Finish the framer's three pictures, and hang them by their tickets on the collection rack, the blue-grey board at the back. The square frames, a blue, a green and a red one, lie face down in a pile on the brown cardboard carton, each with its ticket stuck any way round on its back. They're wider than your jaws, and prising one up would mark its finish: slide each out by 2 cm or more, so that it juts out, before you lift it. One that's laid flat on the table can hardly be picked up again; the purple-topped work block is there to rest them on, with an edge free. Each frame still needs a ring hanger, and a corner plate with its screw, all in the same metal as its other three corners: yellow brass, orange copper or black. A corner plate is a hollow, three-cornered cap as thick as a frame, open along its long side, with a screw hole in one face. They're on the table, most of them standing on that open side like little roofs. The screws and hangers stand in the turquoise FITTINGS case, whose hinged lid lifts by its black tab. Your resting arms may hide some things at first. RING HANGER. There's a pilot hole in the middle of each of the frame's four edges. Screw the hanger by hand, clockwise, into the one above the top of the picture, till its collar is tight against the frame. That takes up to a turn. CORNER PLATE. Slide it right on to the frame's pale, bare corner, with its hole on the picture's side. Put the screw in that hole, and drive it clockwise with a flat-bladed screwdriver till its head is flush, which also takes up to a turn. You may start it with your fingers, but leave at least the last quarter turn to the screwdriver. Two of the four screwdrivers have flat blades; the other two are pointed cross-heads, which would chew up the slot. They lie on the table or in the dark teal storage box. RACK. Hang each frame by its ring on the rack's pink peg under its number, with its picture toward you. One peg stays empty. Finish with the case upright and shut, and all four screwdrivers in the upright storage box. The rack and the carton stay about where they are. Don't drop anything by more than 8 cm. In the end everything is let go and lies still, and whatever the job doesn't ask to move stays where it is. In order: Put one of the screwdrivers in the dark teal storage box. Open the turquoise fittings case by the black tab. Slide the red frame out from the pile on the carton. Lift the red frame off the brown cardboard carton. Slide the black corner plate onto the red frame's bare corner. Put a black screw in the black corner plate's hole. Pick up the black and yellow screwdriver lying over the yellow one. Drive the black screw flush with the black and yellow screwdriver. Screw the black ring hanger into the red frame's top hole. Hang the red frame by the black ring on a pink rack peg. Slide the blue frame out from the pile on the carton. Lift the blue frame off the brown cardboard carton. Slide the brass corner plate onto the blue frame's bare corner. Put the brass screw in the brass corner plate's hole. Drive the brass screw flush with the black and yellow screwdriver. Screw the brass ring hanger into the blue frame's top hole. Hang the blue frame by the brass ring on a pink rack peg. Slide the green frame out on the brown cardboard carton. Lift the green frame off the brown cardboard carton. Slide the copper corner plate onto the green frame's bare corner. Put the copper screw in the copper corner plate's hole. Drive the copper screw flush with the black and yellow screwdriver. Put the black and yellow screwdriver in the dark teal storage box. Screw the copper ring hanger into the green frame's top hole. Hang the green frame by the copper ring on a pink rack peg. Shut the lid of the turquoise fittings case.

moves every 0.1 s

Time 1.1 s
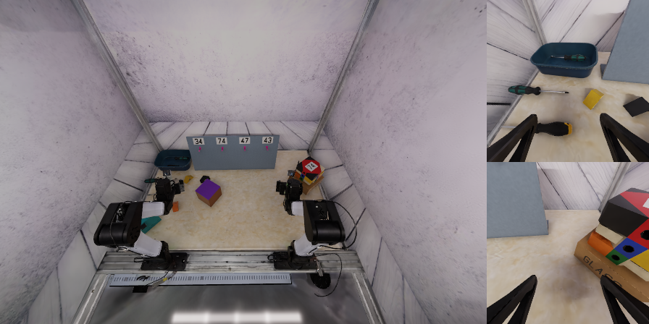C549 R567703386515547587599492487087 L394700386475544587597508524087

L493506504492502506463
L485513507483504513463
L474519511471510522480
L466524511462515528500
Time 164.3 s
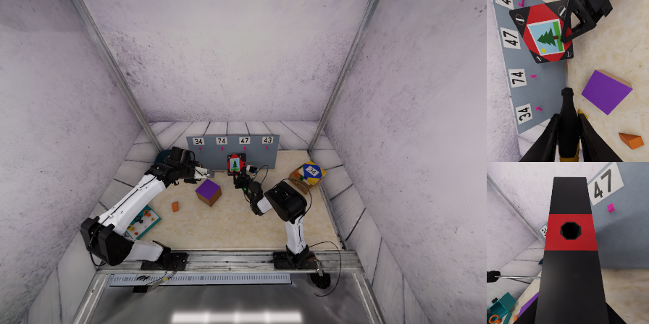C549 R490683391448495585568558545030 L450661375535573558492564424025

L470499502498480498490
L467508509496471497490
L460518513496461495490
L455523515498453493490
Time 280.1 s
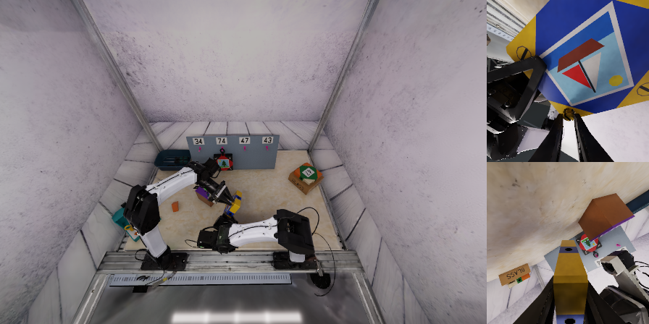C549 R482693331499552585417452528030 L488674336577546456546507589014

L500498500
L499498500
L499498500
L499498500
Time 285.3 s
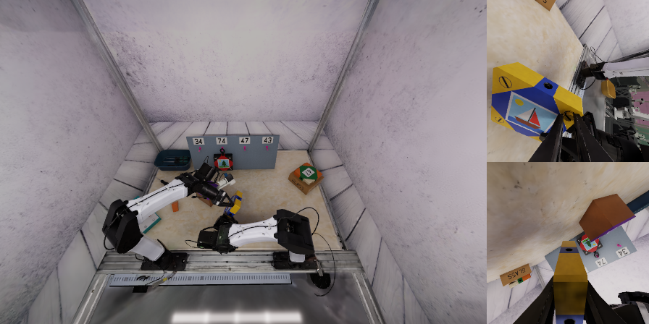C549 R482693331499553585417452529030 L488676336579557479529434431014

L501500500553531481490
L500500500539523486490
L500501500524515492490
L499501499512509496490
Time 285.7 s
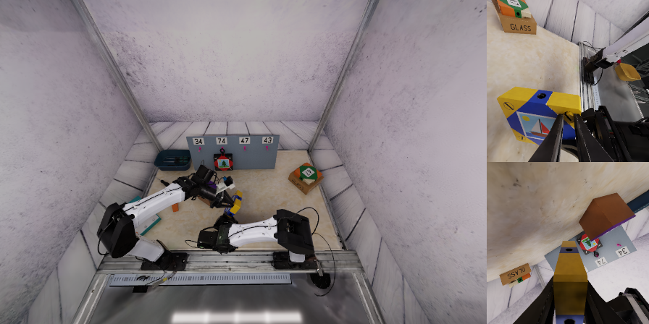C549 R482693331499552585417452529030 L489675337582554483507459409014

L499502499507506498490
L499502499504505498490
L499503499503504499490
L499503499502503499490
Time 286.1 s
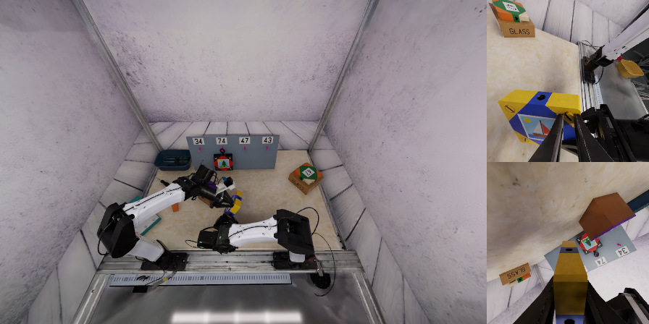C549 R482693331499552586417452529030 L489675337582554483504463407014

L499503499
L499503499
L499503499
L499503499
L499503499
L499503499
L499503499500502499514
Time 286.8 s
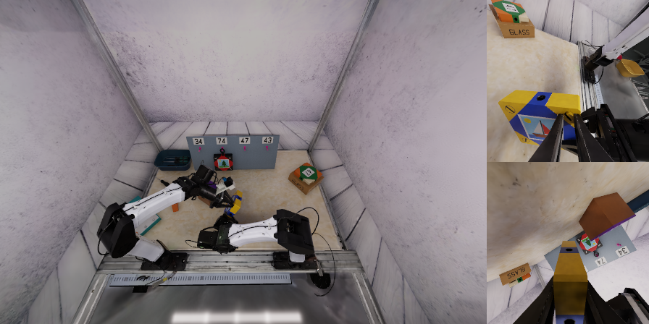C549 R482693331499552586417452529030 L489675337582554483504464407014

L499503499500502499513
L499503499500502500511
L499502496497502500500
L499503495496501501500
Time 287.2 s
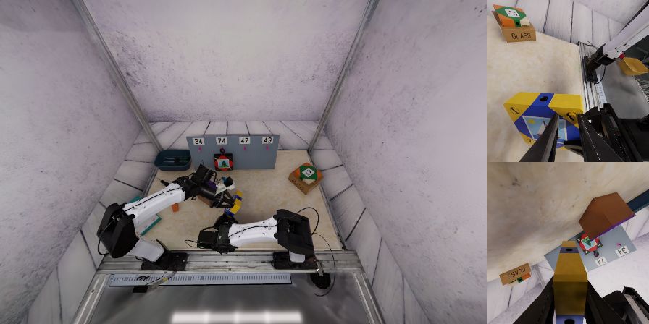C549 R482693331499552586417451529030 L489675338583554484502468405025

L499503495495501501500
L499503495495501501500
L499503496495501501500
L499503496495501501500
L499503495495501501500
L499503495495500501500
L499503495495500501500
L499503496495500501500
L499503496495500501500
L499503496495500501500
L499503496495500501500
L499503496495500501500
L499503496495500501500
L499503495495500501500
L490498496494501501500
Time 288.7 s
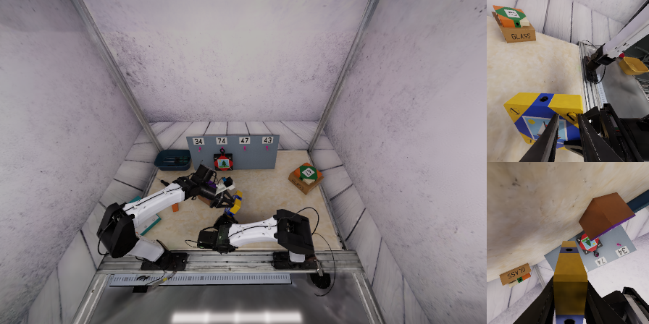C549 R482693331499552586417452529030 L489675338583553484502468405025

L481494497494501501500
L474490498494501502500
R503502500 L469487500494500503500
R508505499499501497490 L468492514497493506525
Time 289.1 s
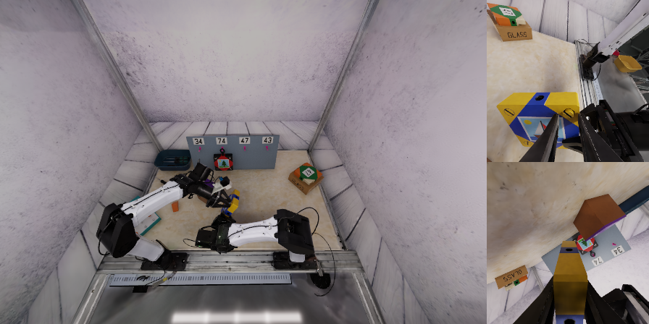C549 R479691332496551586418449526030 L484673337582553480499467406031

R511507499498502496490 L467498529500485509525
R511507499498502496490 L465509543503477513514
R510507499499502497490 L462516553505471517500
R508506499 L452522565505462520500
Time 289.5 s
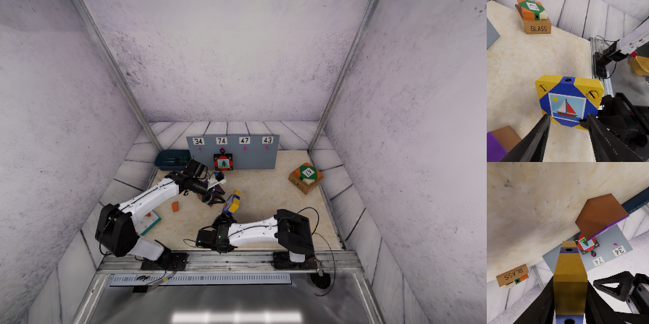C549 R480692332497551586418450527030 L477676348579561496517471406050

R506506499 L441526574505455521500
R505505499 L429529578505449521500
R503504500 L422527579505446520500
R501502500 L416524577506443518500
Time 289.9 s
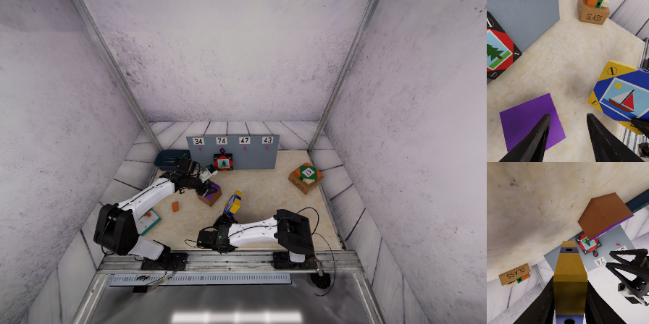C549 R482693331499552586417451528030 L460684368561573530559483421050

L411521575507442517500
L405521569507440515500
L401521565508439514500
L398518557510437512500
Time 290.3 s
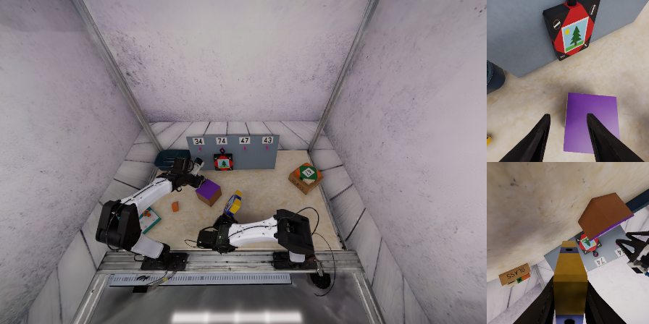C549 R482693331499552586417451528030 L437691386527577558591499459050

L396515551512437511500
L396511542515437509500
L396509535518437508500
L399507524521437507500
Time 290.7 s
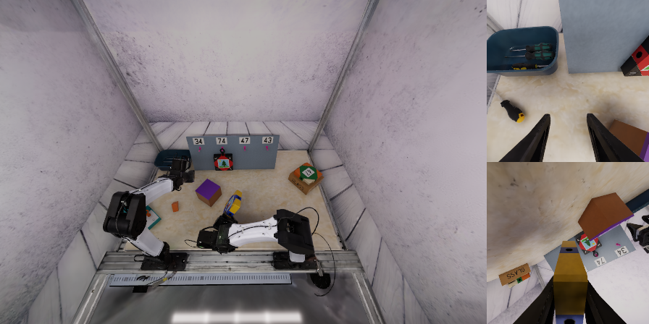C549 R482693331499552586417451528030 L413697397487570570599509510050

L401506516523437507500
L405505504525439507500
L408505495526440508500
L417506485524446508500
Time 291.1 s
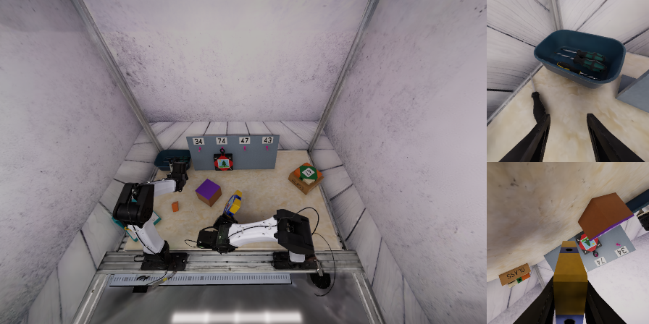C549 R482693331499552586417451528030 L393703400449555566582508557050

L425506480522452508500
L439505478516462507500
L451505478512470506500
L463501483508478505500
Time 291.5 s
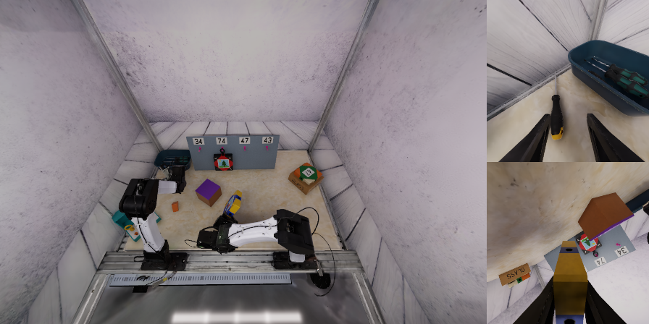C549 R482693331499552586417451528030 L381707397430545555563502578050

L472500485505483504500
L476499487503487504500
L477500488501488504500
L478501488500489504500
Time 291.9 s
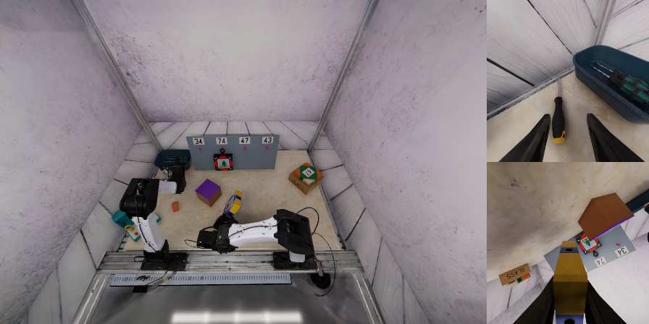C549 R482693331499552586417451528030 L379706397427542554559499581050

L478502488500489503500
L482501489499491503500
L488500493499494502500
L495499496499497502500
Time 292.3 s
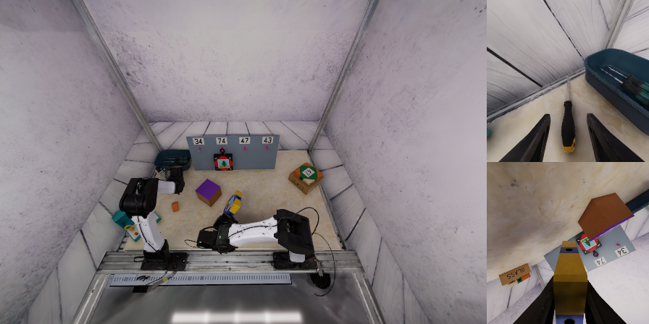C549 R482693331499552586417451528030 L375706394422540548553500585050

L499500498
hold
hold
hold
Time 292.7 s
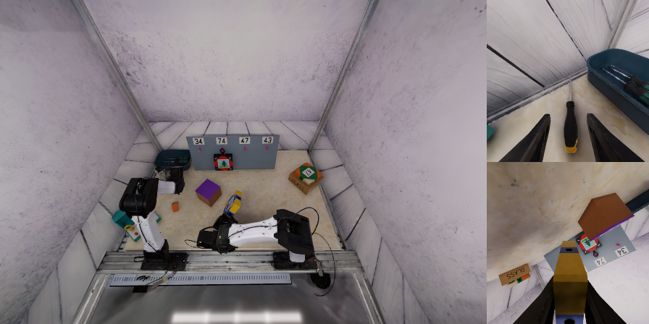C549 R482693331499552586417451528030 L374706393421540547552502586050

hold
hold
L501500502
hold
hold
L501499502
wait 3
L499507504501502499500
L498514507501504499500
L498521508502504499500
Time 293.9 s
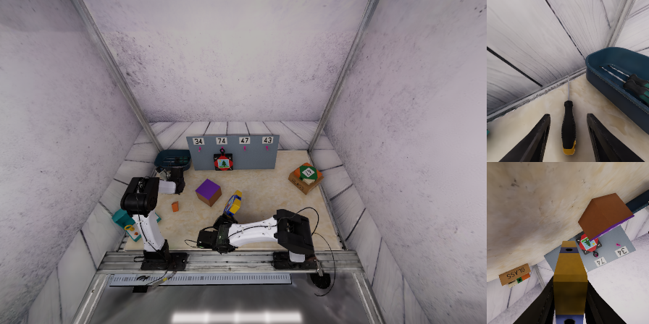C549 R482693331499552586417451528030 L374709395422540548553501585050

L497523506502504500500
L498522503502503500500
L499518501502502500500
L499513501
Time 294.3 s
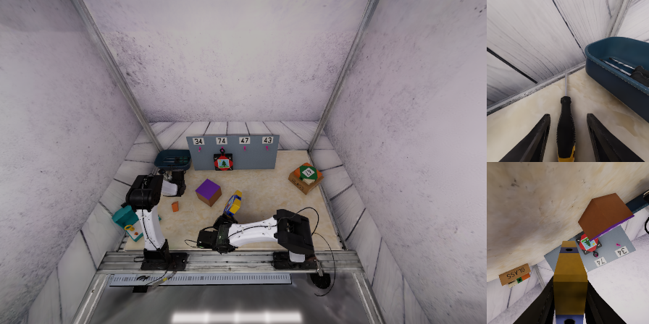C549 R482693331499552586417451528030 L374716396423540550555501584050

L499511499
L499510498
L499511496
L499512496499501500500
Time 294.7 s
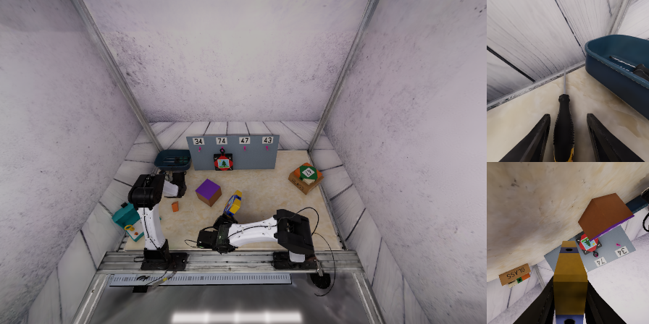C549 R482693331499552586417451528030 L374719397423540550555500584050

L499512495
L499510495498501500500
L499507495
L499505496
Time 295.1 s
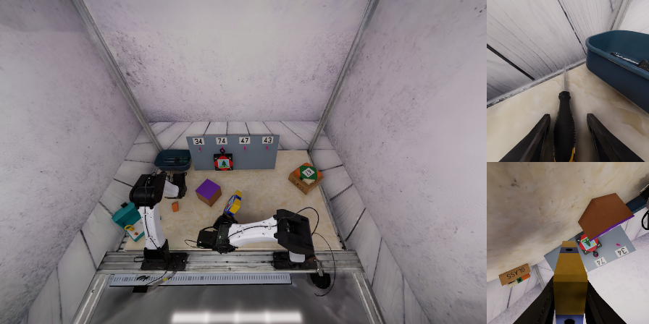C549 R482693331499552586417452528030 L374720396423540550555500584050

L499505496
L499505496
L499504496
L499503498
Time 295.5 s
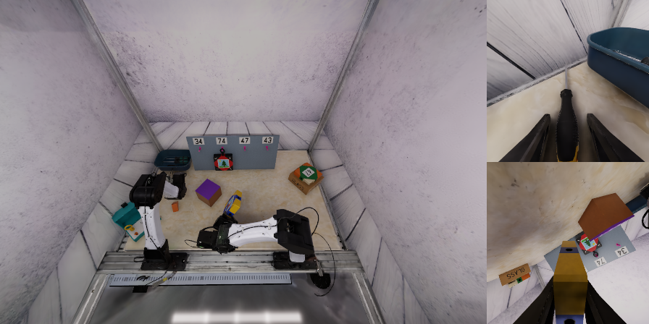C549 R482693331499552586417452528030 L374721395424540550555501583050

hold
hold
hold
hold
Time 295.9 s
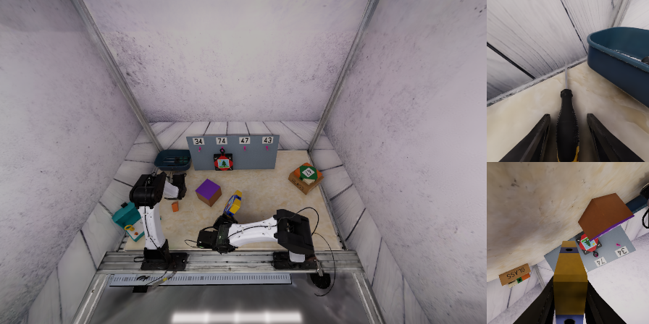C549 R482693331499552586417452528030 L374721395424540550556501583050

L500500500500500500460
L500500500500500500460
L500500500500500500468
L500499500500500500476
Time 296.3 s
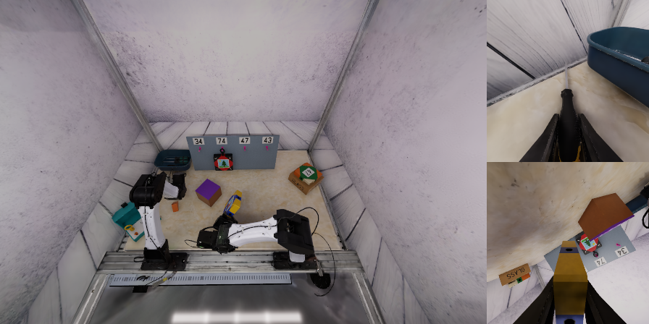C549 R482693331499552586417452528030 L373722395424540550556501583025

L500499500500500500476
L500500500500500500476
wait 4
L500492499
L500483499499500500490
L500476498
L500468498498499500490
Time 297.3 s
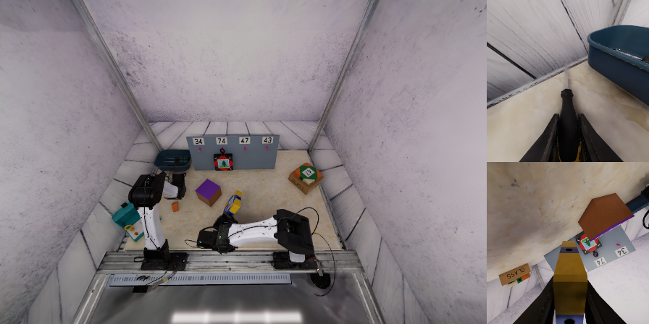C549 R482693331499552586417452528030 L374720395424542550556503583025

L503465500498503499490
L506466503498506497490
L511465499497514494490
L515465493495520491490
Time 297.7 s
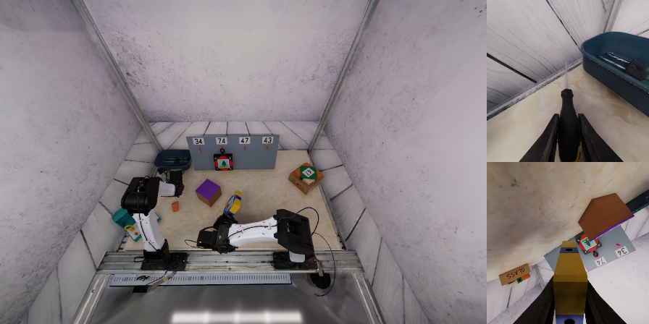C549 R482693331499552586417452528030 L375713394430547553562504578025

L521457488499528490490
L528450490504534490490
L531446492509537491490
L532444494512538492490
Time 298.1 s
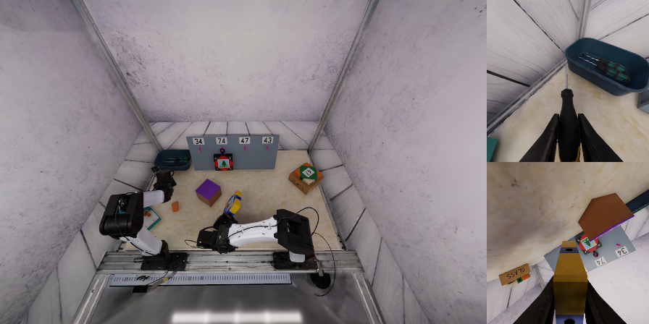C549 R482693331499552585417452528030 L380699388453551572581494558025

L529450495512534494490
L528457494512531496490
L523468495510523498490
L517474494508517500490
